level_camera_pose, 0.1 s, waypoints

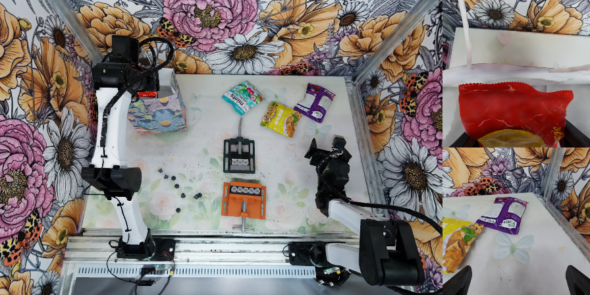R 402 795 311, 27 27 92, 96 -6 -27, 93. L -248 652 476, -4 84 54, 100 0 7, 69. Camera 912, 1 94 35, 100 -1 0
R601699328527527592596494473093 L438663369496584554600500507069

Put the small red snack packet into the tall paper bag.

L438666367496587550600500508068
